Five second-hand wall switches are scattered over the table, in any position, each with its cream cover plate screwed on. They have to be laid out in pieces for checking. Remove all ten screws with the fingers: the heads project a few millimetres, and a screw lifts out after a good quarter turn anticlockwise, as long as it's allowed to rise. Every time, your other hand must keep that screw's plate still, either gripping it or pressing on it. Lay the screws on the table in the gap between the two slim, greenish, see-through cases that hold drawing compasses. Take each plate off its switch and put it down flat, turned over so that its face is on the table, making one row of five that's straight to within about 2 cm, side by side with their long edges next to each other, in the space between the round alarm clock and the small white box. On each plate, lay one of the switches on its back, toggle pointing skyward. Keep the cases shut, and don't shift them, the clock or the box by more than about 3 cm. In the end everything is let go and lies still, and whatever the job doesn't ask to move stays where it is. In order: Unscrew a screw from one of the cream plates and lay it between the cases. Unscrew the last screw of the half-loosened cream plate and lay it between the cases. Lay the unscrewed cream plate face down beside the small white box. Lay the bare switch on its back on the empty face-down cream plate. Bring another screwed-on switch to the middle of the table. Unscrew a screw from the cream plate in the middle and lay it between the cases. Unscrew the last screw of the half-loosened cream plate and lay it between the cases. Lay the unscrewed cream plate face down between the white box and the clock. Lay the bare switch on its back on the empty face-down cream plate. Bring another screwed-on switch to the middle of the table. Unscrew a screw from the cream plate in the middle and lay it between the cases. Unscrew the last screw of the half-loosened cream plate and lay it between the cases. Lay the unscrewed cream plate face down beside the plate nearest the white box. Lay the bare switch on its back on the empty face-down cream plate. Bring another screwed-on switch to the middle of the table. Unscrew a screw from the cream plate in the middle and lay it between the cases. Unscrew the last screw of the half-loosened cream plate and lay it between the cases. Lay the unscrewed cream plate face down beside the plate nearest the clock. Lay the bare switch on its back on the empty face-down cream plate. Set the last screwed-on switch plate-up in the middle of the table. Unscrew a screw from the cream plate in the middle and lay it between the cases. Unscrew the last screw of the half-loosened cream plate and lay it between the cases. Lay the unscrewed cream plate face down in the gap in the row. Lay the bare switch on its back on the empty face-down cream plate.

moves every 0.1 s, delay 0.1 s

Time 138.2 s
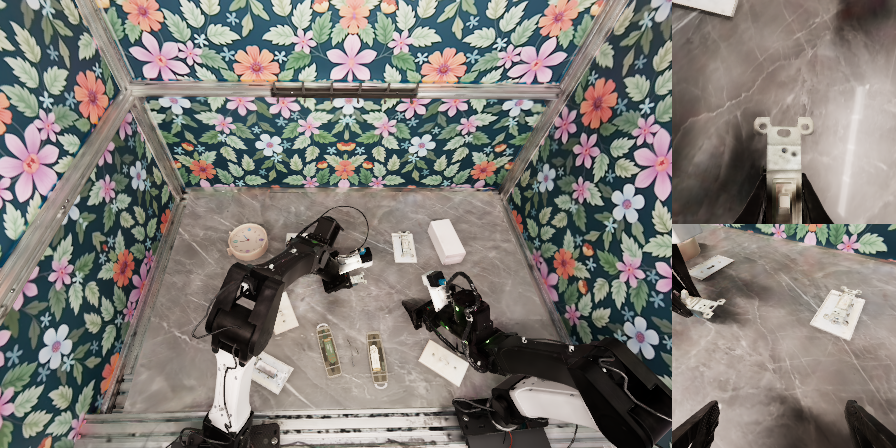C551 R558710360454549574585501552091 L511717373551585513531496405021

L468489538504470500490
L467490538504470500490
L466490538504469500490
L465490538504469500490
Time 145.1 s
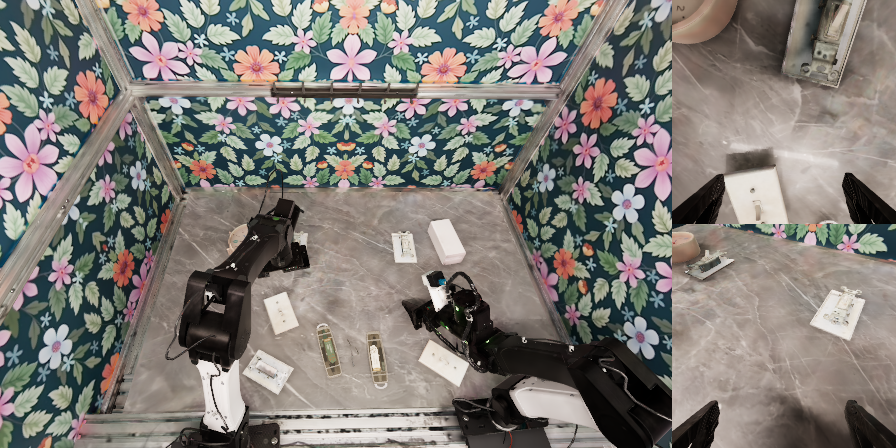C551 R558710360454549574585501552091 L469708373499599517597497525087

L501503441481493495500
L502504447482493495500
L502505452483494495500
L502503458486495496500
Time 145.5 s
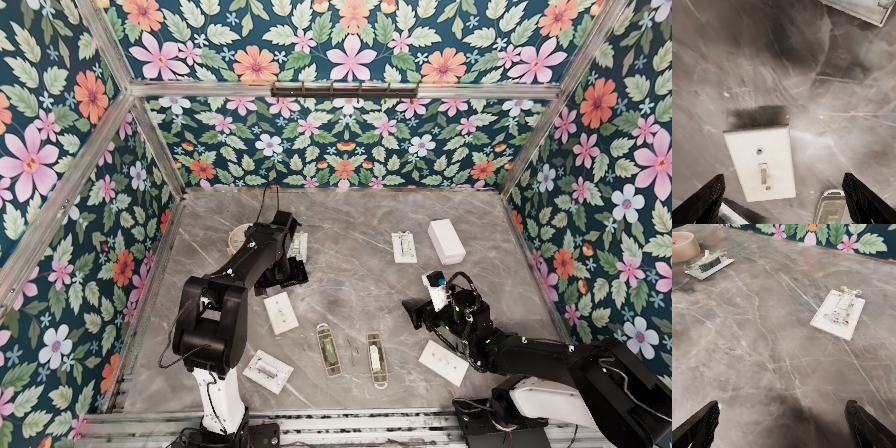C551 R558710360454549574585501552091 L469712360502600501595498532087

L501503465487495496500
L500503471487495496500
L500504474487495497500
L500506474487496497500
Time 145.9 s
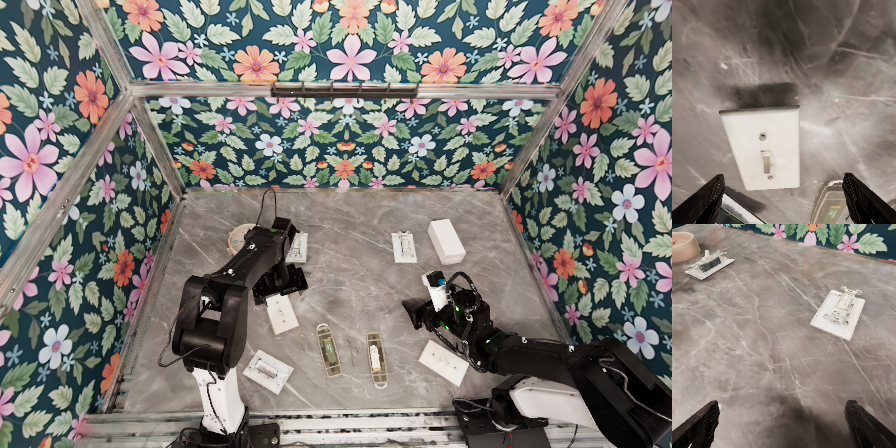C551 R558710360454549574585501552091 L469713356505600495593497536087

L501507475487497498500
L500508477489498498500
L500509479490498499500
L500509480491499499500
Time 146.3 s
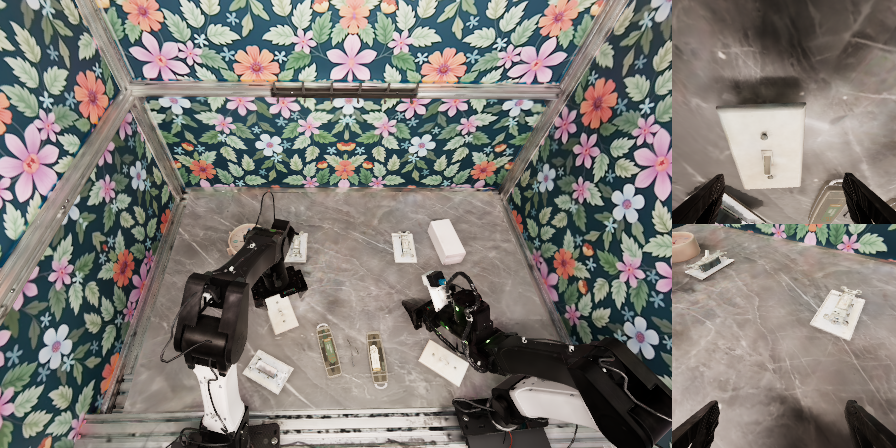C551 R558710360454549574585501552091 L469715355507599491592497538087

L500509480492499499500
L500507480492499499500
L500504481493499499500
L500503482493499499500
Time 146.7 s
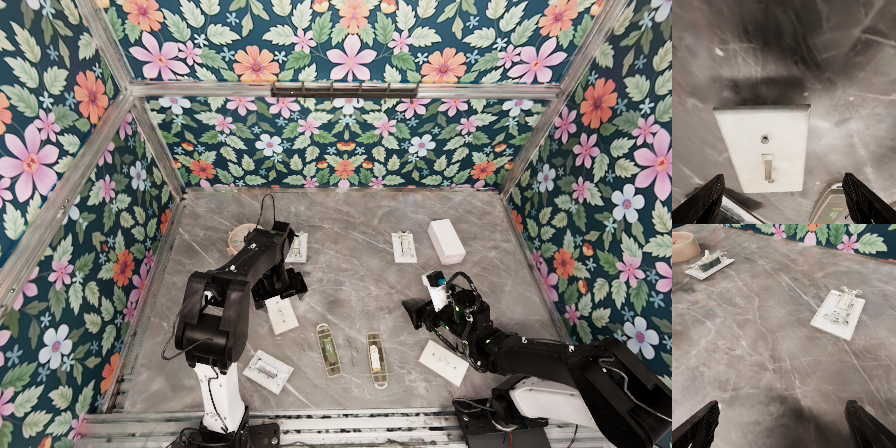C551 R558710360454549574585501552091 L469717354507599490592498539087

L500503482493499499500
L500503482493500499500
L499501484494500500500
L499499488495500500500
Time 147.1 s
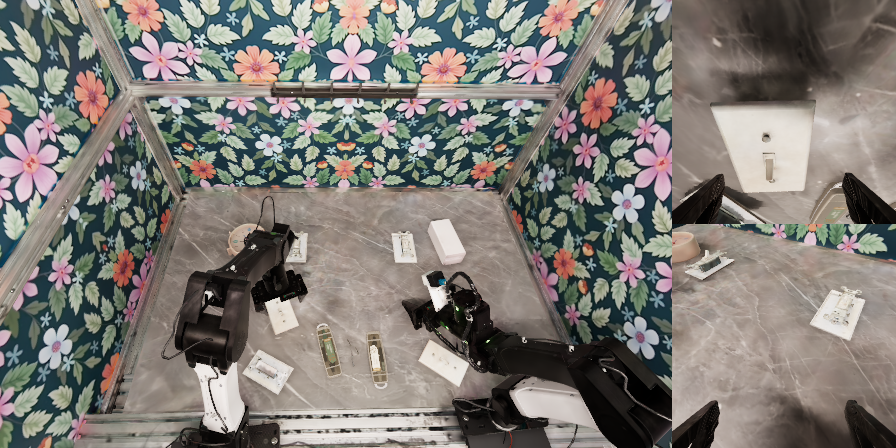C551 R558710360454549574585501552091 L469718352507599487592498539087

L499499492497500500500
L500498495
L500499498
hold
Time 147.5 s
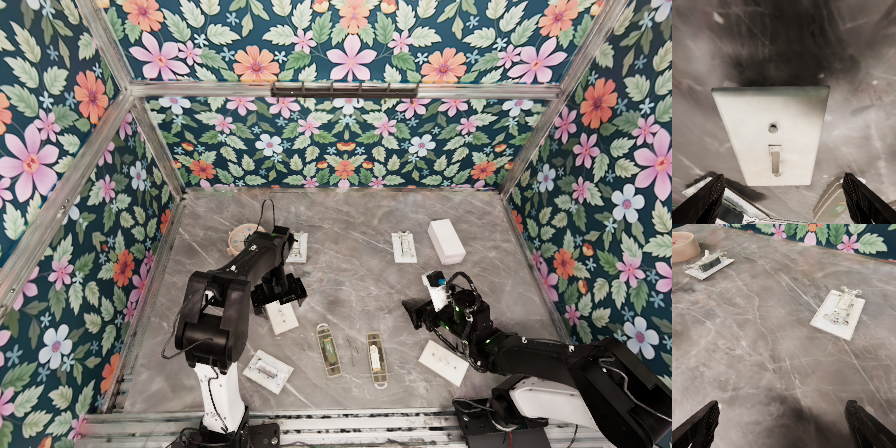C551 R558710360454549574585501552091 L469718350507598483592500539087

L500498501
L500498501
L500498501
L500498501
L500498501
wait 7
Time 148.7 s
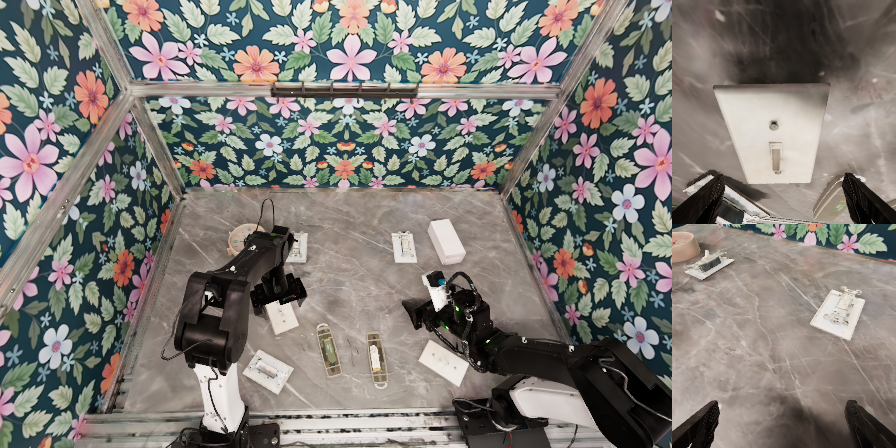C551 R558710360454549574585501552091 L469717350507598484592499539087

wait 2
L497508503500499500500
L494515505500498501500
L494521505
L496526504
L498527502
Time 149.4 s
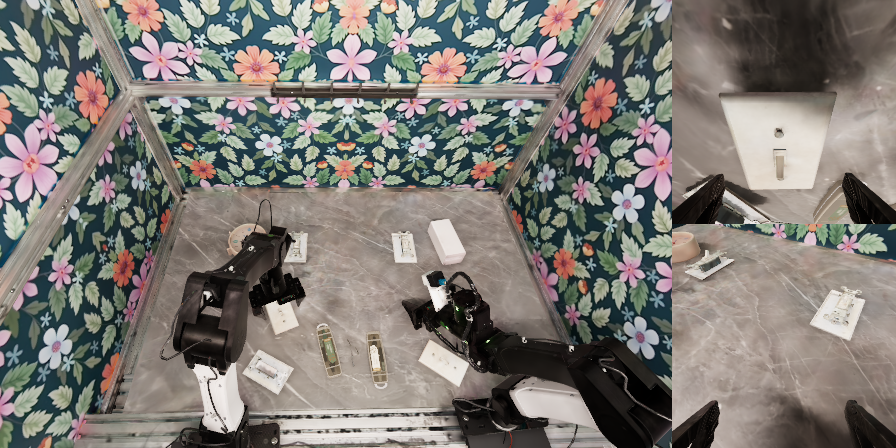C551 R558710360454549574585501552091 L468719350508599485591499540087

L499526501
L499519501
L499513500
L499511500
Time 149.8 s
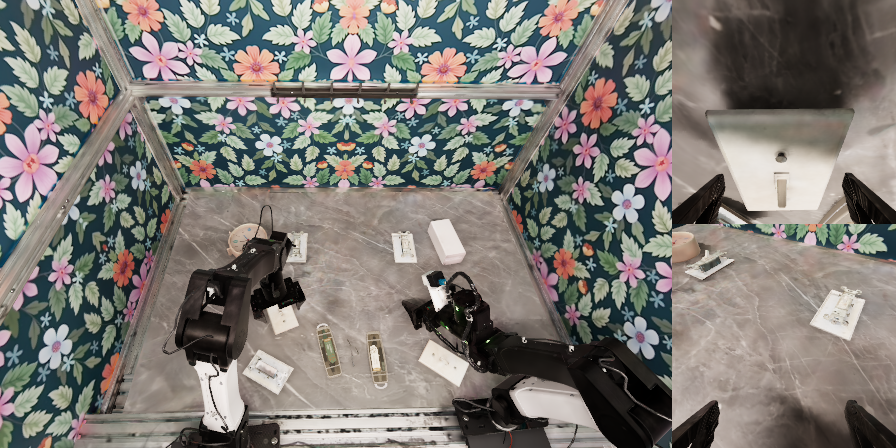C551 R558710360454549574585501552091 L468723350508599485591499540087

L499510500
L499509500
L499508501
L499508500
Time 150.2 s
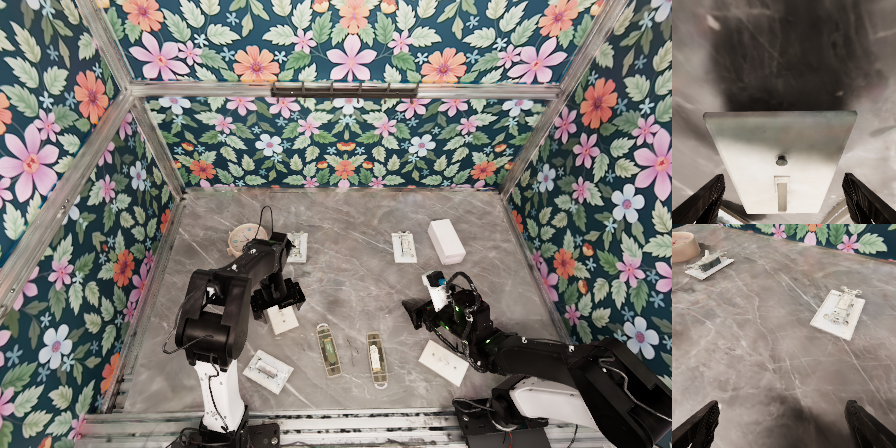C551 R558710360454549574585501552091 L468724350508599485591499540087

L499508500
L499507500499499501487
L499505500499499501487
L499502500500499501460
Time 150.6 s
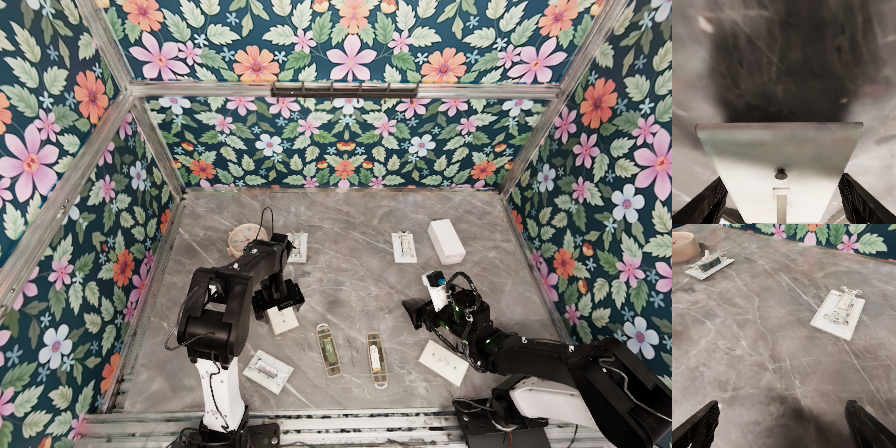C551 R558710360454549574585501552091 L468725350508598484591499541074

L499500500500499500460
L500491500500500500460
L500483500500500500460
L506476500500508500460
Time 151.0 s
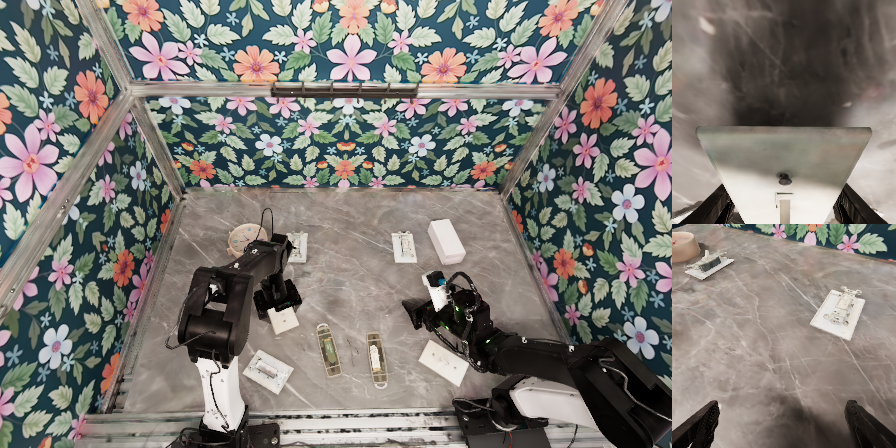C551 R558710360454549574585501552091 L467726350507598484591500541066

L512470503501516500490
L521472504501523500490
L528476503501527499490
L531483501500529499490
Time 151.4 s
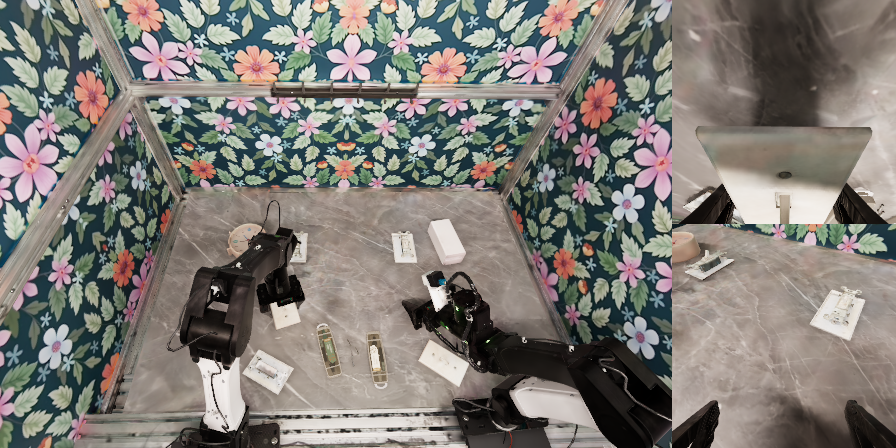C551 R558710360454549574585501552091 L471720352505599484595500530066

L530489500498529500490
L529494500498529501490
L529495501498529500490
L529494501499529500490
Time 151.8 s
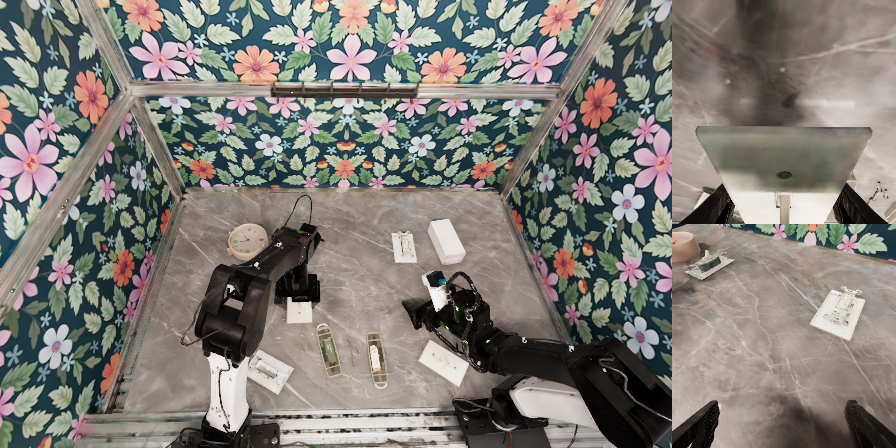C551 R558710360454549574585501552091 L481718353501599484600500503066

L530494503499529500490
L530495503499529500490
L530495502499529500490
L529495501499529500490
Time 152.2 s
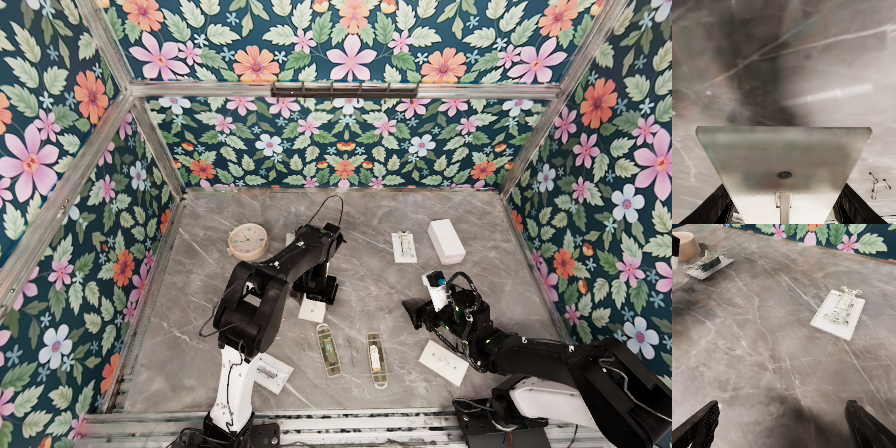C551 R558710360454549574585501552091 L492718355496599484596500473066

L529495501499529500490
L530495502499529500490
L530495502499529501490
L530496502498530501490
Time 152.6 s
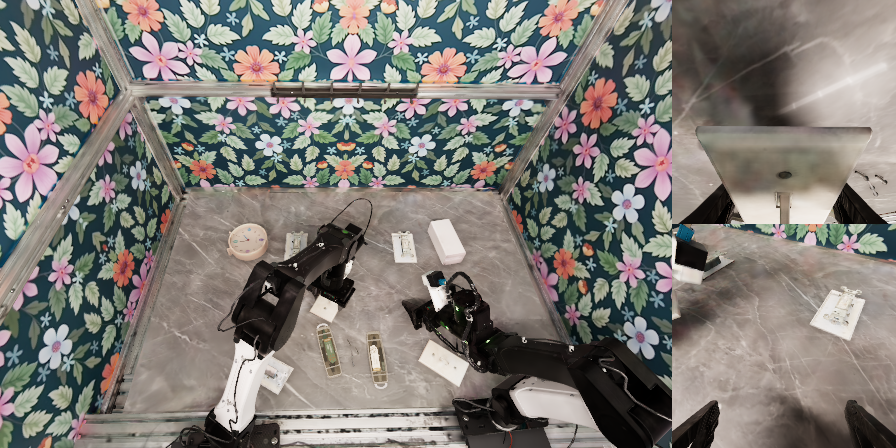C551 R558710360454549574585501552091 L502719357492599487586500448066

L529496501498530501490
L529497500498530501490
L528498499498530501490
L527500500498529501490
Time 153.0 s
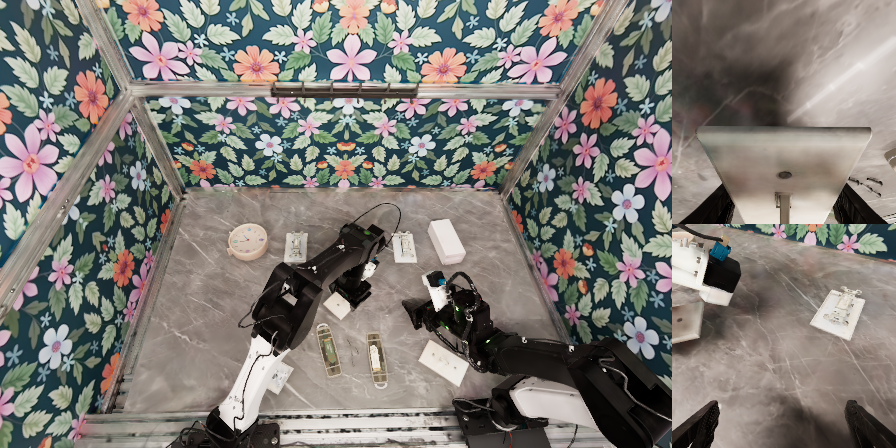C551 R558710360454549574585501552091 L511719358488599489571501429066

L524501499498527501490
L518501499498522501490
L512503497498519501490
L508504498498516500490
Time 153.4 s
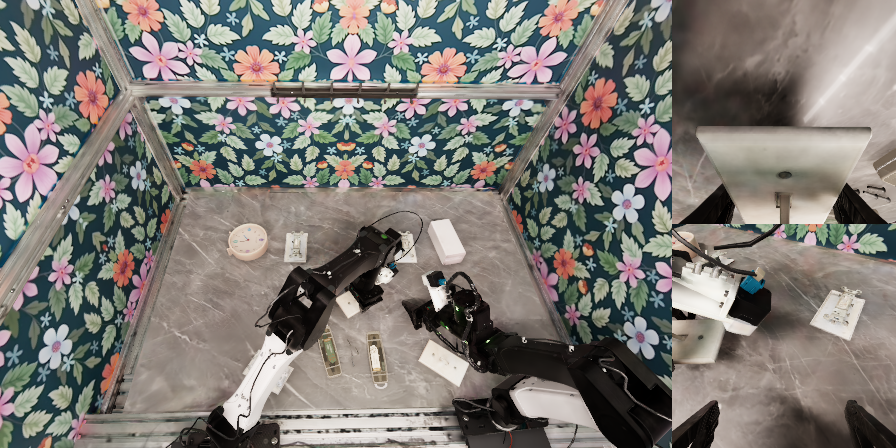C551 R558710360454549574585501552091 L518722359485599492551501414066

L507505498499515500490
L508506499499513500490
L509504499500511499490
L509505499500508499490
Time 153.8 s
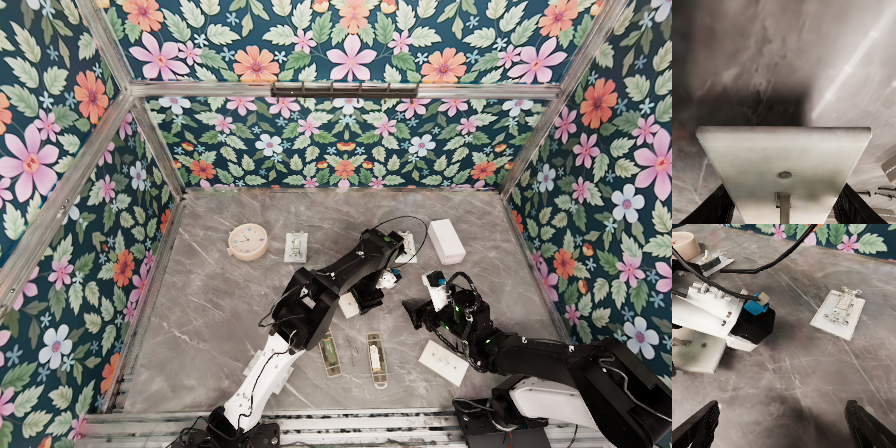C551 R558710360454549574585501552091 L518724359483598492543500410066

L508505500501506498490
L507507499500505499490
L506507498500504499490
L505504498500504499490
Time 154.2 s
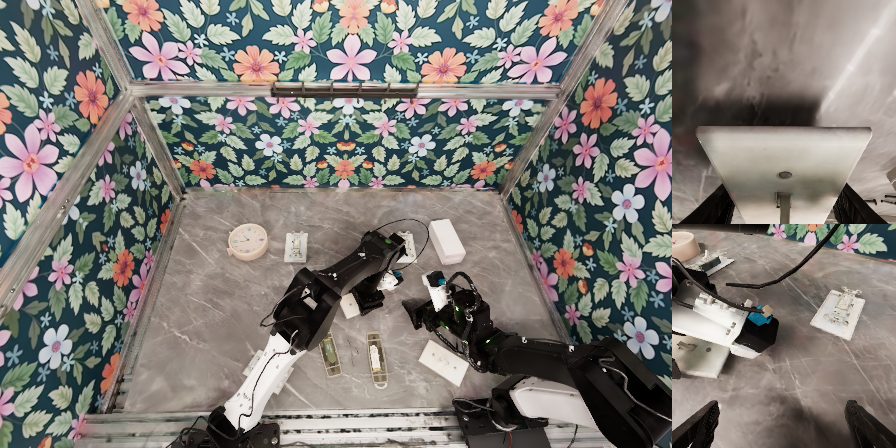C551 R558710360454549574585501552091 L519726359484598493540500408066

L505502497500503499490
L505501497500503499490
L505501497499503499490
L505501497499503499490
L505501497499503499490
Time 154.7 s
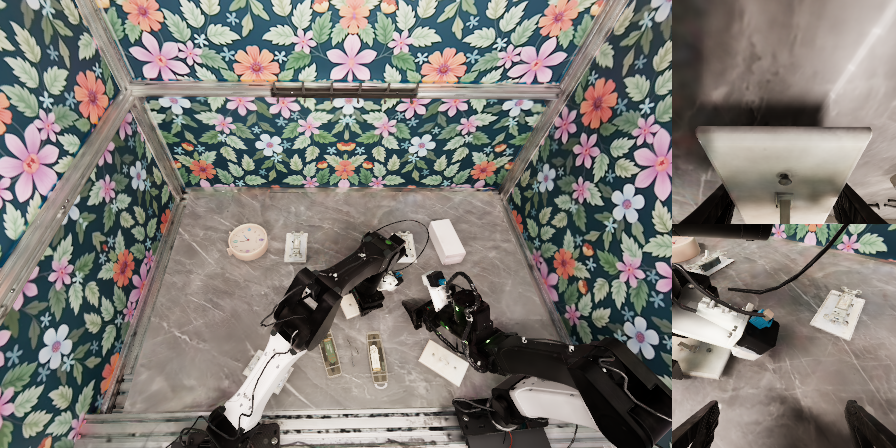C551 R558710360454549574585501552091 L519726359483598494539501408066

L505501498
L504501498
L504501498
L504501497
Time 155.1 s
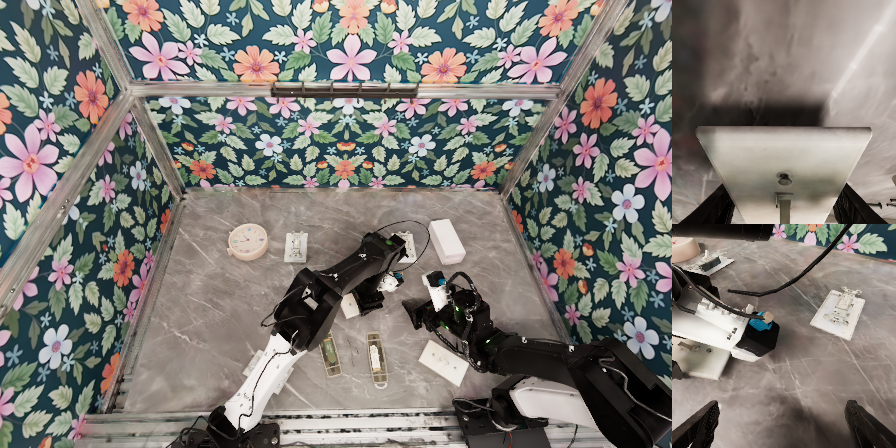C551 R558710360454549574585501552091 L519726360483598494537501407067

L504500498499501499514
L504499498
L502498498499500499520
L498496502500498500508
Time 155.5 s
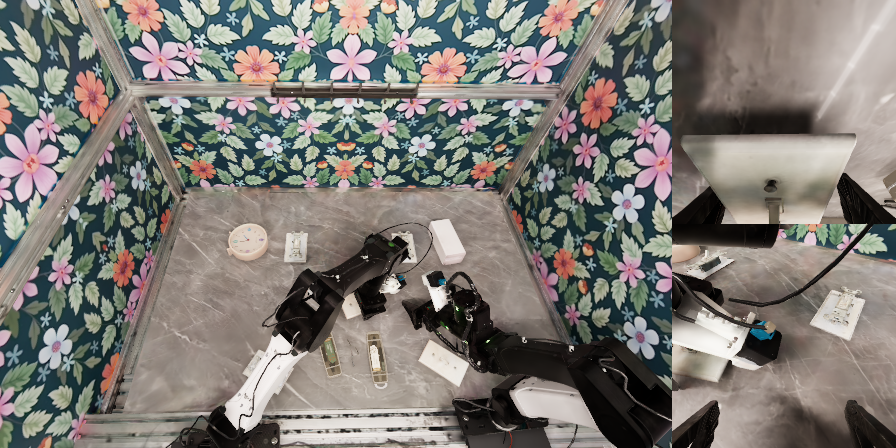C551 R558710360454549574585501552091 L521727358484598493535499406081

L496485505
L495475506502497501500
L493471505501497501500
L491471502500497502500
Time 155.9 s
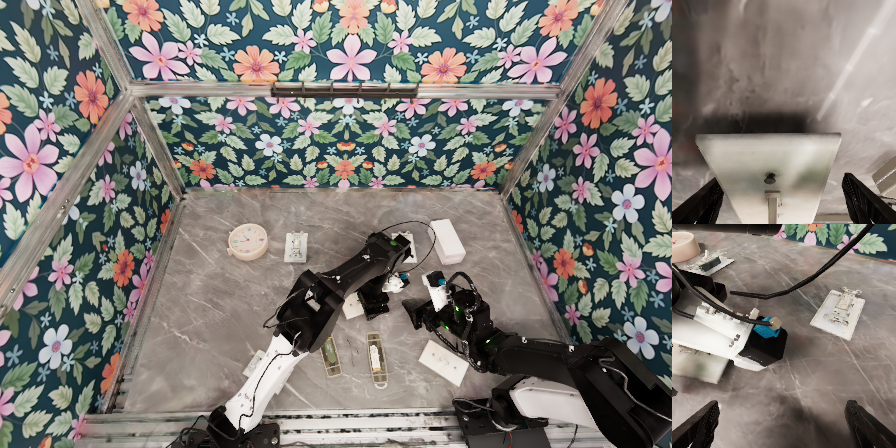C551 R558710360454549574585501552091 L523723359486599494535499406086

L489476500500498503500
L489479500500498503500
L488481500501495501500
L489480502502492500500
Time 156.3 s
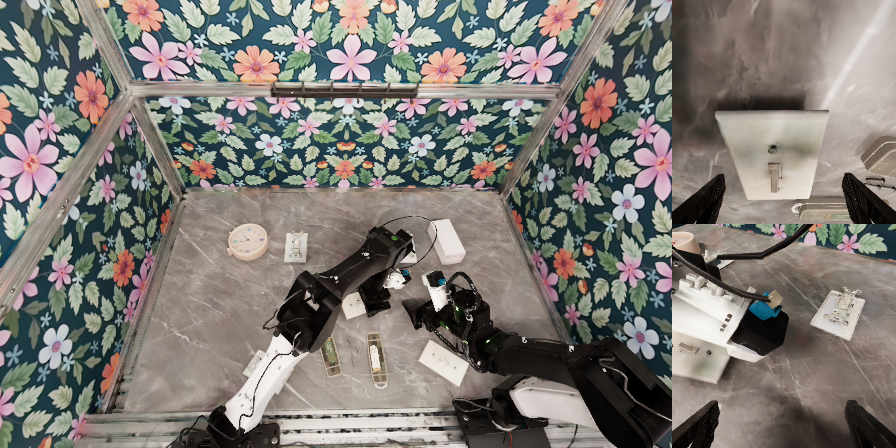C551 R558710360454549574585501552091 L523720358485599493535499406086

R498500506501500501500 L488479502504485497500
R495500513502500501500 L486477503506478494500
R487499526503500502500 L486475504509475492500
R479493537505499504500 L489473510511474490500
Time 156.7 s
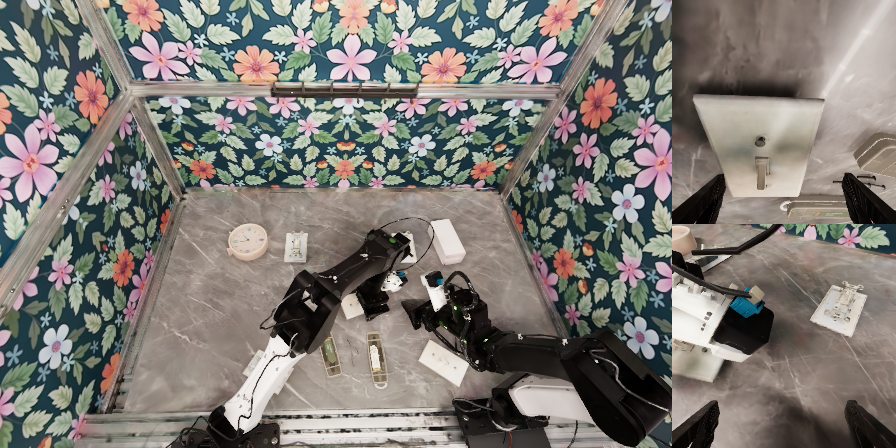C551 R558713361455551573585501552091 L521720355485598490543497410086

R478488537507499505500 L492475514512477490500
R470486524508498506500 L492478515511477490500
R464487510507498505500 L491481513511476491500
R466491503506499504500 L491482513510478492500
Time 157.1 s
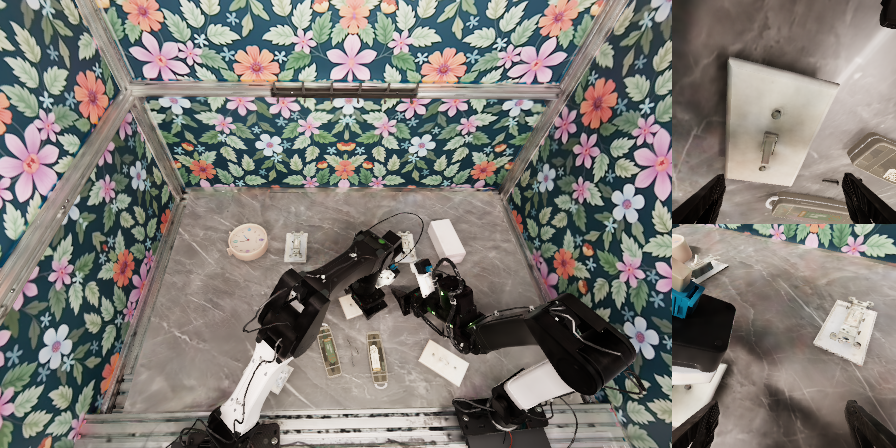C551 R551713370453548574585501553091 L519718355494600494559499419086

R471494499505501504500 L492482514510480492460
R480497498504504504500 L493483515509482493460
R482498497504504504500 L492485513508484493460
R486496499503504504500 L492485513508486494475
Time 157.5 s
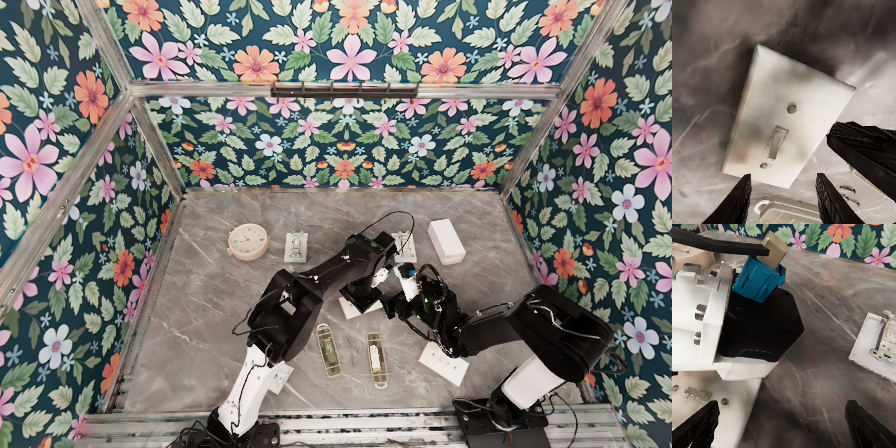C551 R541713367449545573582501557091 L518718355499600497570499428042

R490497504503504504500 L492486512507489496485
R492498508503504504500 L494486513507491496500
R493501508503503504500 L494488513506493497500
R492502507503502504500 L493489511506494498500
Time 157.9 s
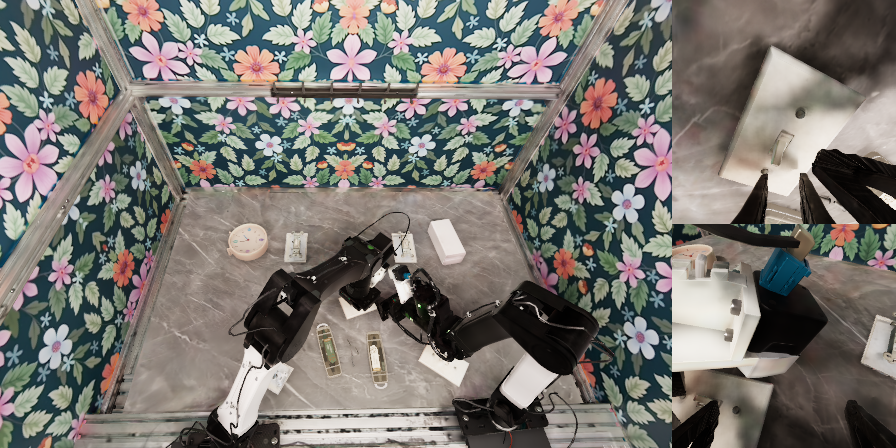C551 R538715368450543575583501555091 L518720355501600499574499432022

R494498505503502504500 L492487511505494498500
R493497507502502504500 L492486510505494498500
R494497507502502503500 L492485510505494498500
R493499508502501503500 L492485510505494498500
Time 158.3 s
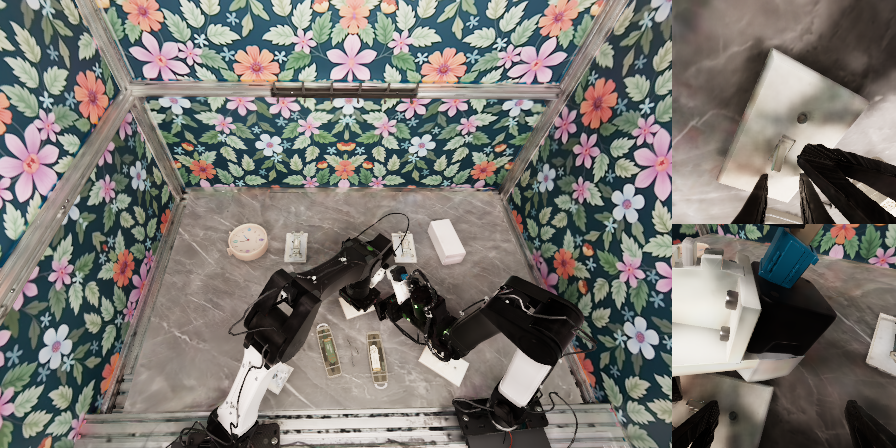C551 R537716369450543576584501555091 L518720356502600500574499433022

R494497506502501503500 L493484509505495498500
R495495505502501504500 L494483509505495498500
R496494504502501503500 L494484509504496498500
R497496503501501503500 L495489507503497499500
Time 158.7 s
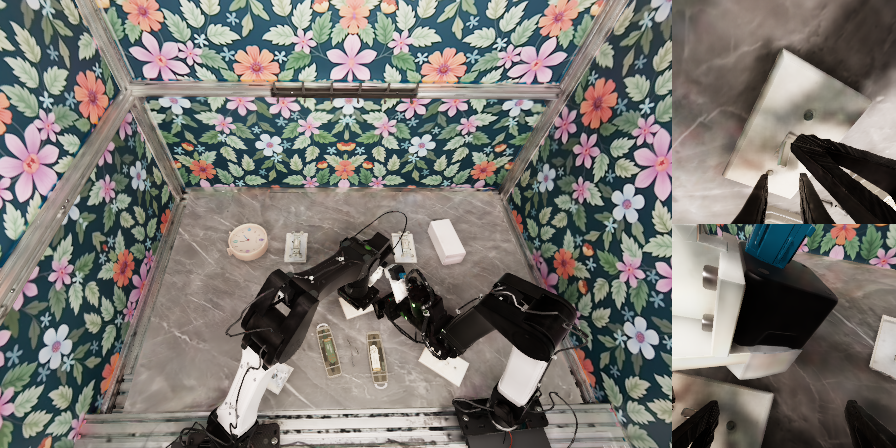C551 R536716370450541576584501555091 L517718356503600502576499435022

R498498502 L496496504
R499499502 L498501501
R499499501
hold
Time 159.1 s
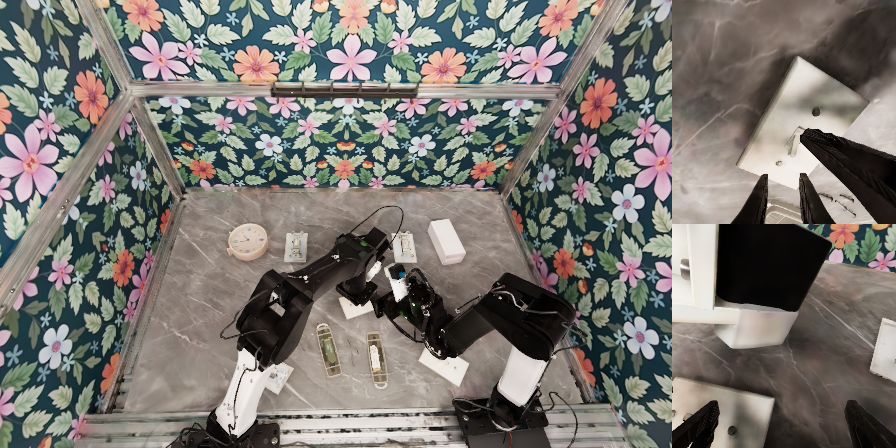C551 R535716370450540576584502554091 L516716358504600504577499436022

hold
hold
hold
hold
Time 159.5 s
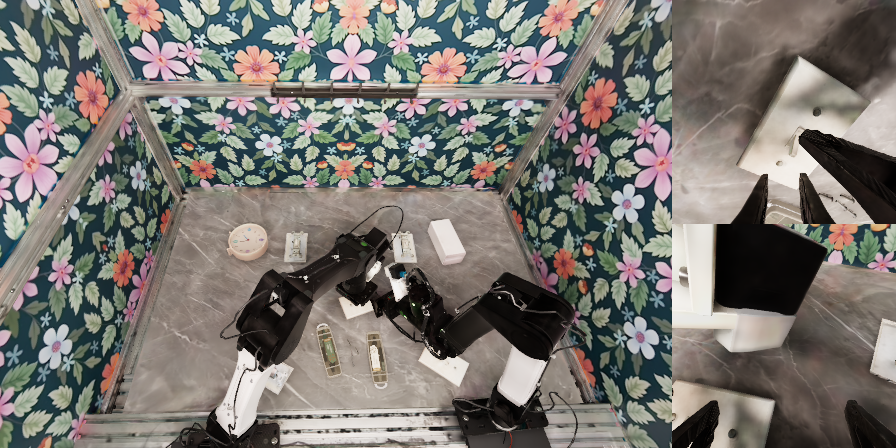C551 R535715370450540577584503554091 L516716358504600504577499436022

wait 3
R501504496499502498500 L497504499499501501500
R501508493497504498500 L495508499499502502500
R503513492496504496500 L495512498498502502500
R507517493494503494500 L494516497497502503500
R511521494493503492500 L495518498496502503500
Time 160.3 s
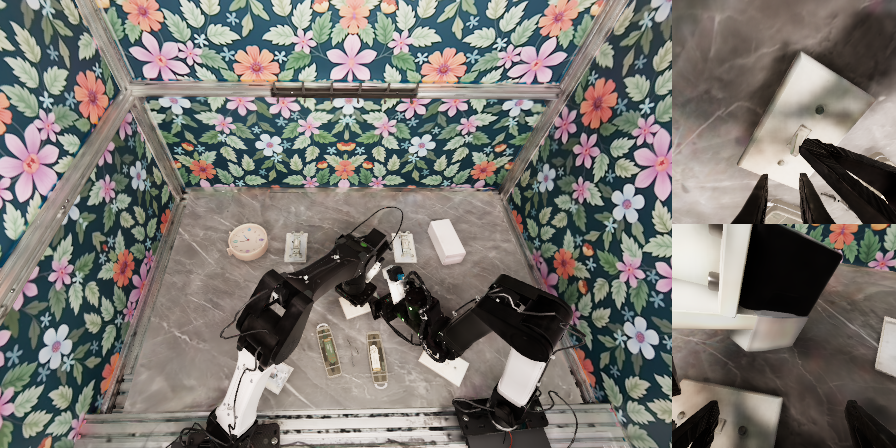C551 R534716369452541577585502552091 L515717357503600503577500436022

R511523493492502492500 L496520498496501503500
R511523492492501492500 L496522498495501503500
R511523491492500491500 L496520498496501503500
R509519492493500493500 L497515499497501502500
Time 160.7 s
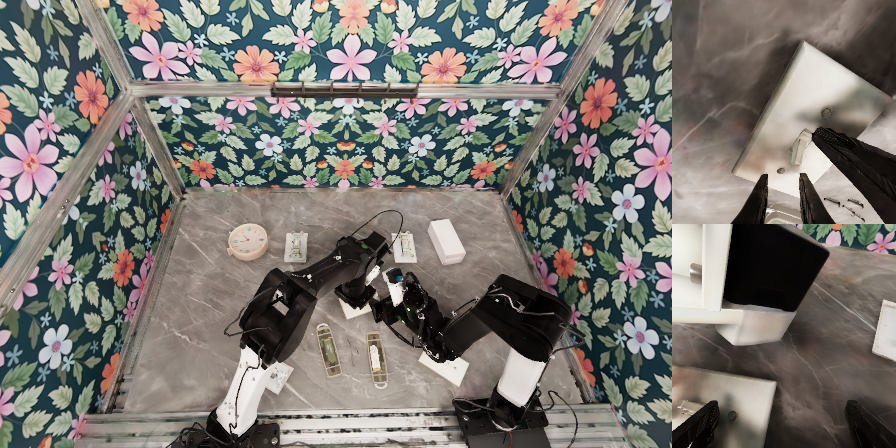C551 R536720367455547576586500551091 L515721357500600500576500435022

R508514494495500494500 L497511499
R508514494495500494500 L498509500
R507514494495500494500 L498508500
R508514494495500494500 L497508500
R508514494495500494500 L497508500
R508514494495500494500 L498508500
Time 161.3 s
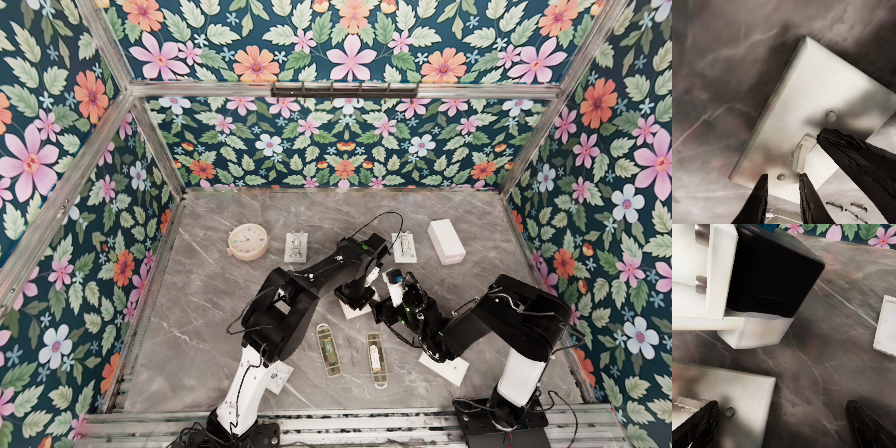C551 R536721367455547576586501551091 L514722357500600500576500435022

R507514494495500494500 L498507499
R507514494495500495500 L499507499
R507513494496500495500 L499507499
R507512495497500496500 L499506499499500501485
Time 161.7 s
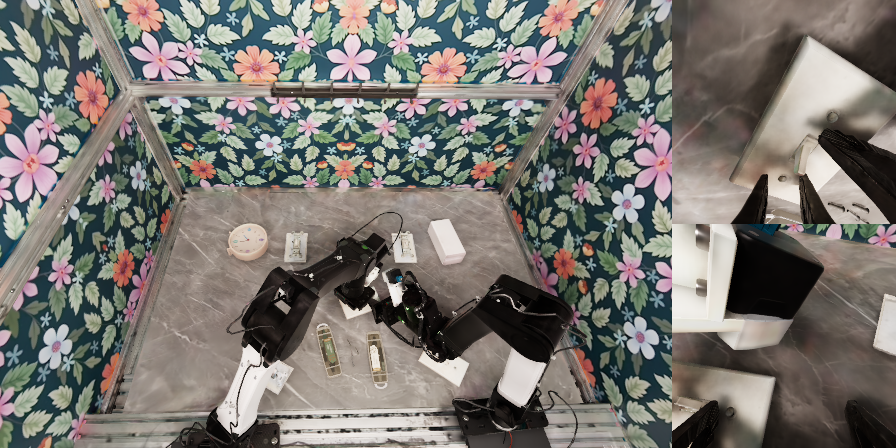C551 R536721367455548575586501551091 L514722357500600500576500435022

R506511495497500496500 L499506499499500501485
R506511495497500496500 L499506498498500501487
R506511495497500496500 L499506497498500501494
R506511495497500496500 L499504498499500500500
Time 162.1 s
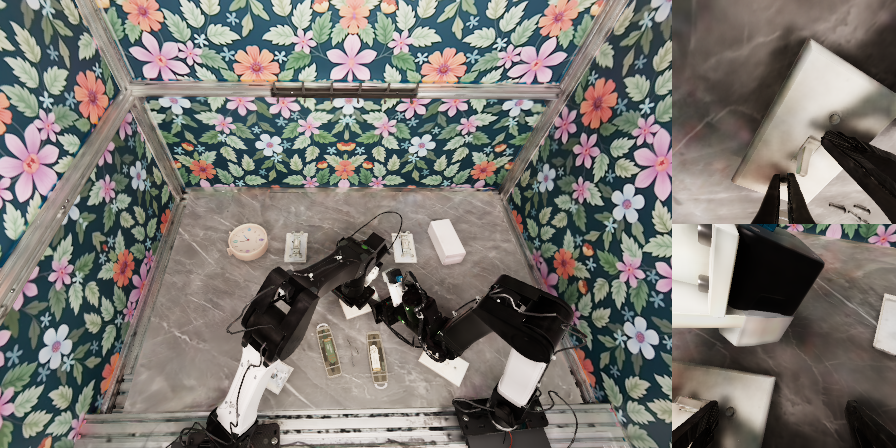C551 R536721367455548575586501551091 L514722357500600500576500435005

R506511495497500496500 L500501499
R506511495497500496500 L500501499500477500500
R506511495497500496500 L500500499500455500496
R506511495497500496500 L500500499500436500496
R506511495497500496500 L500500499500426500496
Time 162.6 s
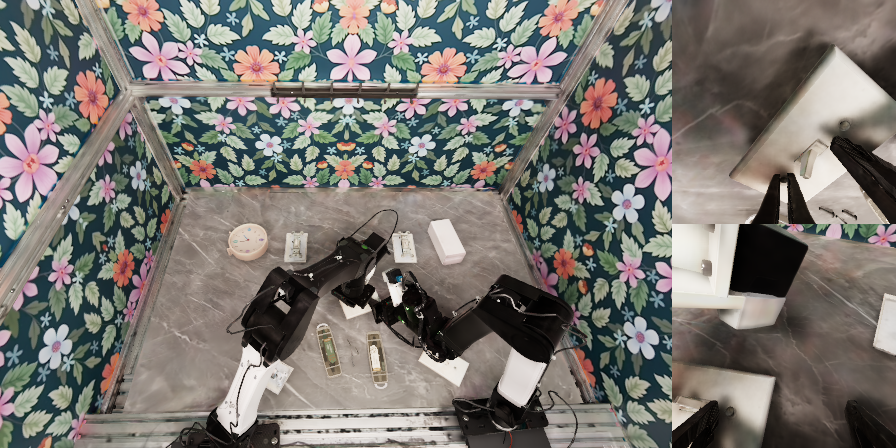C551 R536721367455548575586501551091 L514722357500600500591500459005

R506511495497500496500 L500499499500421500496
R506511495497500496500 L500499499500418500496
R506511495497500496500 L500499498500417500496
R506511495497500496500 L499498499500416500496
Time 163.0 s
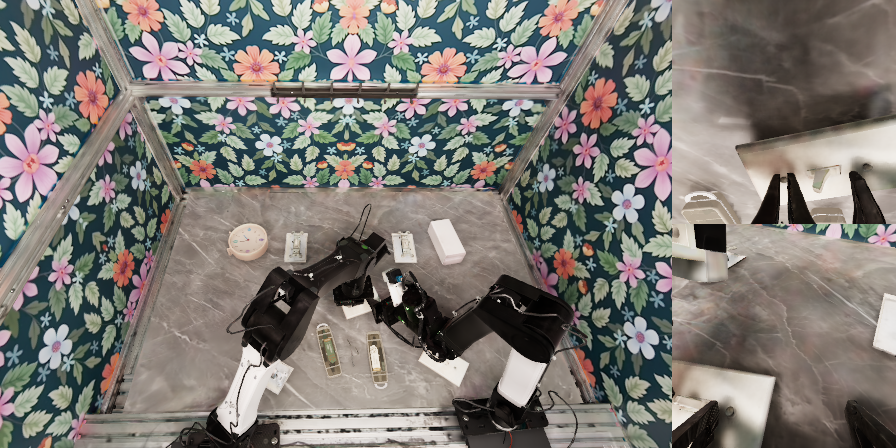C551 R536721367455548575586501550091 L514722357500600500598500522005

R506511495497500496500 L500498498500416500496
R506511495497500496500 L500498499500416500496
R506511495497500496500 L500498499500438500496
R506511495497500496500 L500498499500460500496
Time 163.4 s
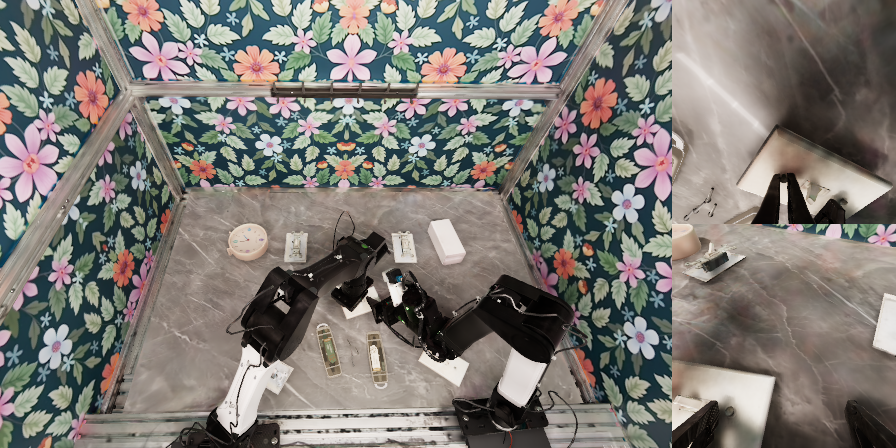C551 R536721367455548575586501550091 L514721357500600500549500587005

R506511495497500496500 L500495499500479500496
R506511495497500496500 L500491499500488500496
R506511495497500496500 L500485499500493500496
R506511495497500496500 L500480499500495500496
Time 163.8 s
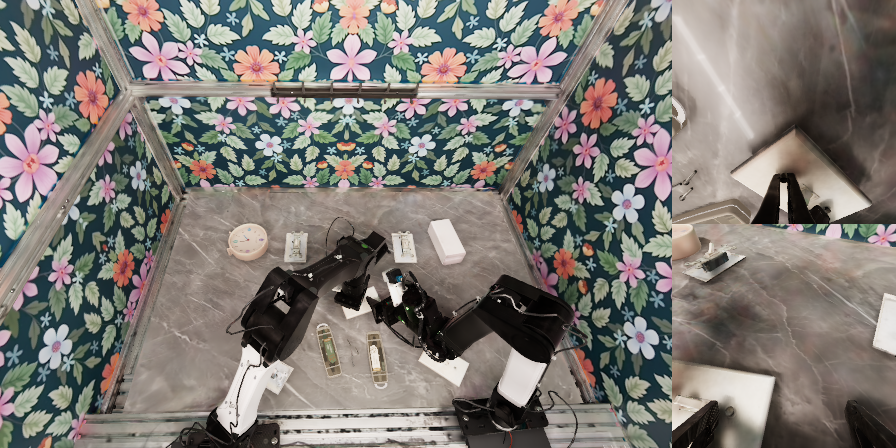C551 R536721367455548575586501550091 L514721357500600500535500593005

R506511495497500496500 L500477500500497500496
R506511495497500496500 L501475500
R506511495497500496500 L500479500
R506511495497500496500 L500482499
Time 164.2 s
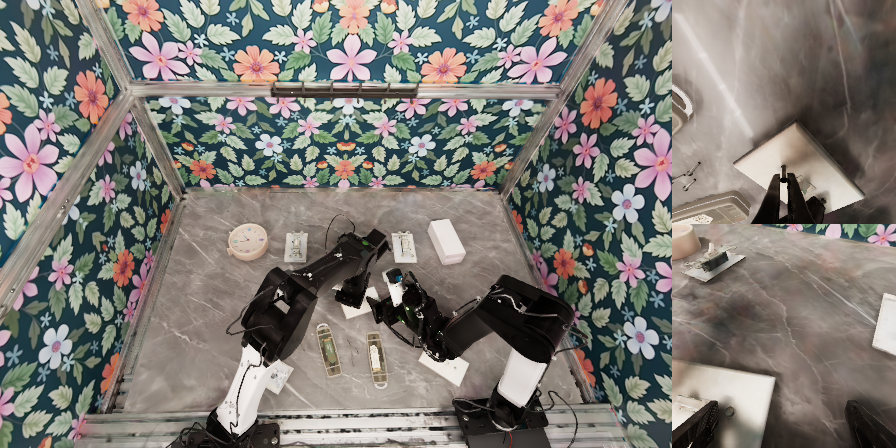C551 R536721367456548575586501550091 L514718357499600499534501594005

R504506497499499498500 L500485499
R502502499501500500500 L500485499
R500498500502499501500 L500485499
R499496500502499502500 L500485499
R499494501503499502500 L500486499
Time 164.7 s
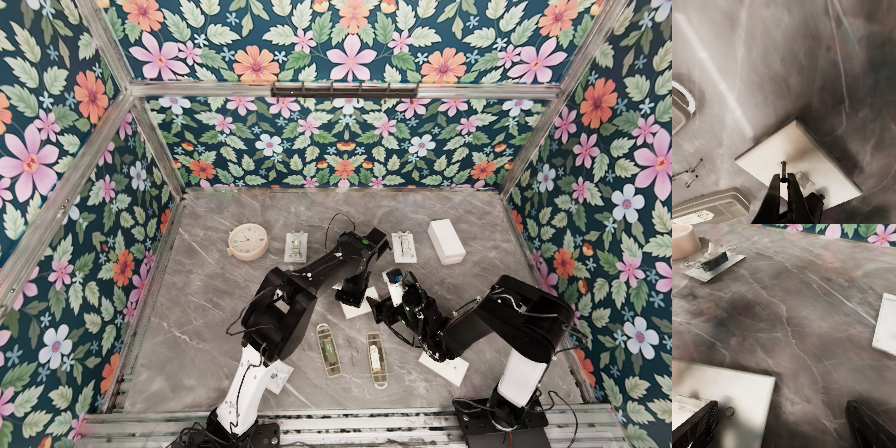C551 R536721367456548575586501550091 L514718357499600499534501594005

R497492502504499503500 L500489499
R496489502505499504500 L500490499
R495487504506499505500 L501491500
R495487504506499505500 L501492501
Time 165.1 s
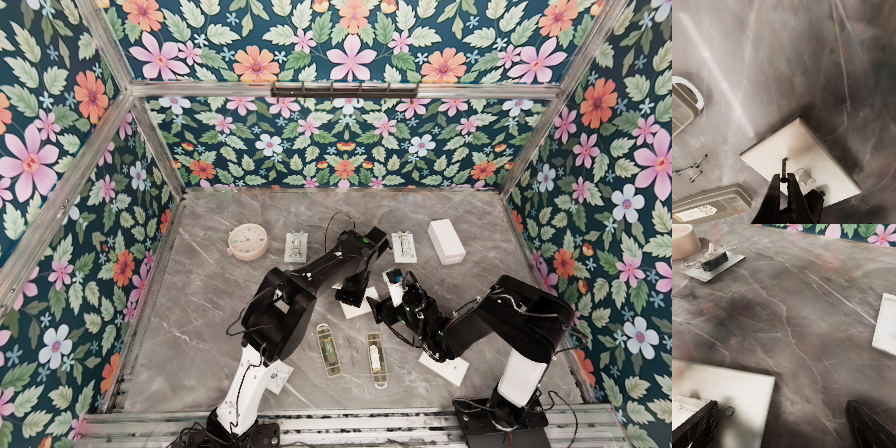C551 R536721367456548575586501550091 L514717357499600498532502595005

R495487505506500505500 L502493502
R495487504506499505500 L502495502
R496487505506500505500 L501499501
R495487505505500505500
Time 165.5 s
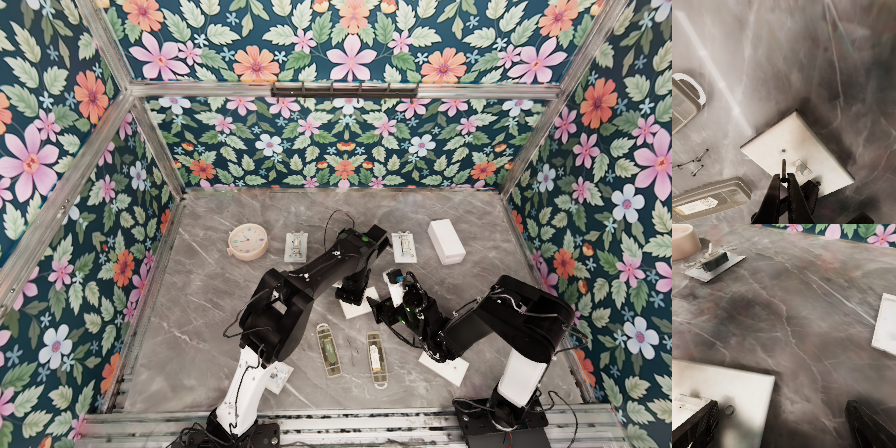C551 R537721367455548576586501550091 L514714357500600500532500595005

R495487505505500505500
R495487505505500505500
R495487505505500505500
R495487505505500505500
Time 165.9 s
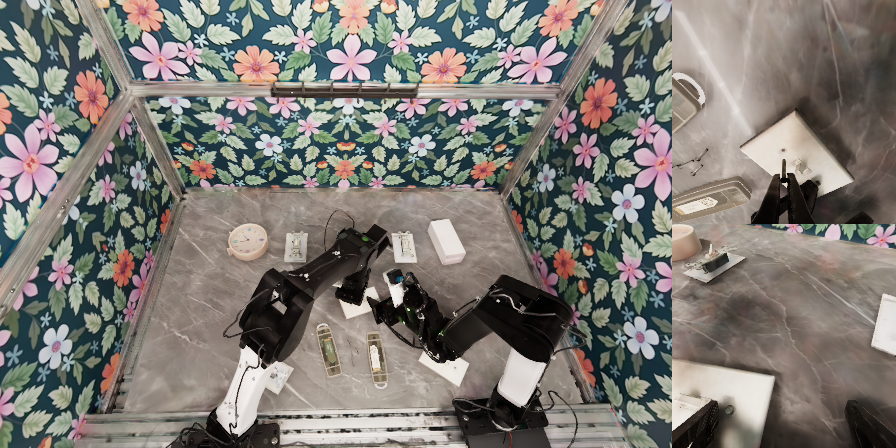C551 R537721367455547576586501550091 L514714357500600500532500595005

R496488504504500504500
R496488504504500504500
R497490503503500504500
R498492503502500503500
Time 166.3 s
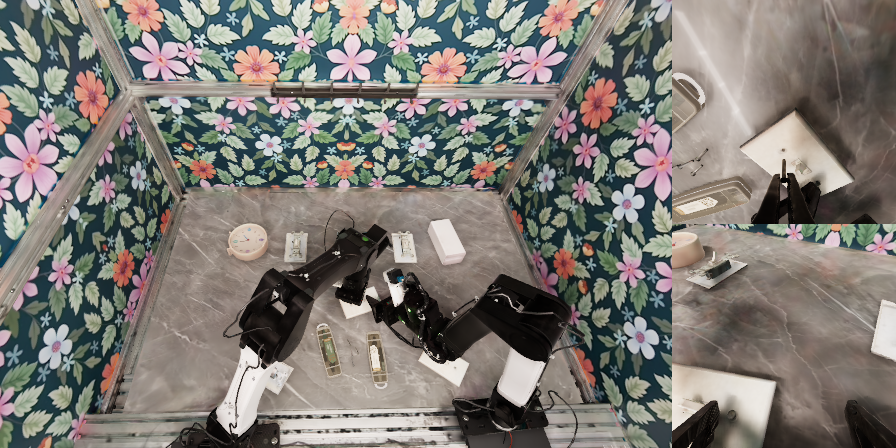C551 R536719368454545577586501551091 L514714357500600500532500595005

R499495502
R499498500
R498498500
R499498500
hold
hold
R499499500
R499499500
R499499500
R499499500
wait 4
L500494496502506503496
L499488493505513505496
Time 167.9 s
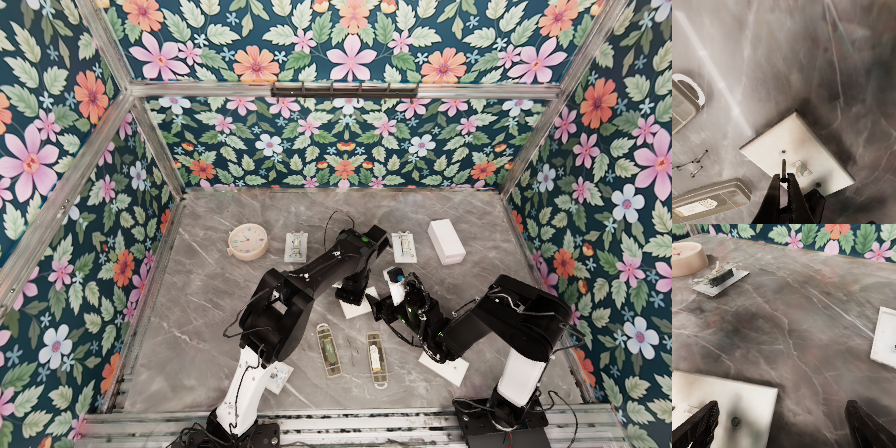C551 R535718368453543577586502551091 L514715357499600500532500595005

L497482487508519507496
L497478481509523508496
L496481478510524508496
L496486479510524508496
